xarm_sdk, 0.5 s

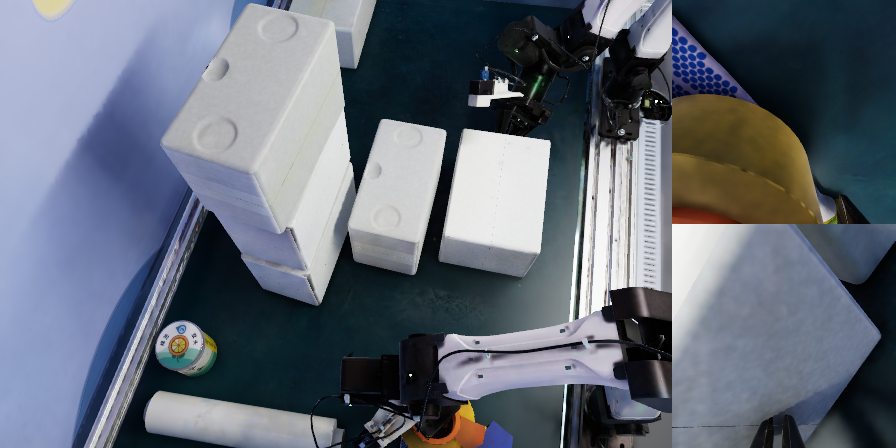R 216 -119 57, 25 84 -48, 52 -53 -66, 4. L 286 370 49, -1 0 -100, 83 -56 -1, 60. Camera 304 477 896, 19 -40 -90, -96 -25 -10
right.set_servo_cartesian([216.2, -119.4, 57.3, -125.9, -34.8, 6.2])
right.set_gripper_position(32)
left.set_servo_cartesian([286.4, 370.0, 48.8, -179.5, 0.1, 55.6])
left.set_gripper_position(526)

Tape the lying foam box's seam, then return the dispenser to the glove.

right.set_servo_cartesian([216.2, -119.4, 57.3, -125.8, -34.9, 6.2])
right.set_gripper_position(33)
left.set_servo_cartesian([286.7, 369.8, 48.5, -179.7, 0.1, 55.4])
left.set_gripper_position(176)
